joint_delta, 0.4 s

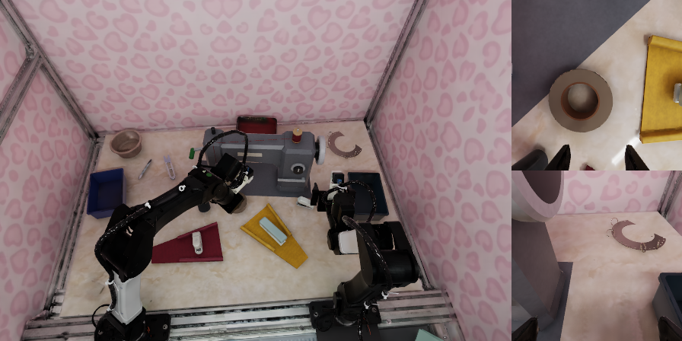R joints -1 90 18 54 5 0, 381 -324 93, 94 -9 -33, -9 -100 2, 92. L joints -40 113 89 -45 2 8, 349 6 92, 25 -24 -94, -74 -67 -3, 42. Camera -137 -36 998, 55 -4 -83, -7 -100 0

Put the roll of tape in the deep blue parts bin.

L499533546462517518499
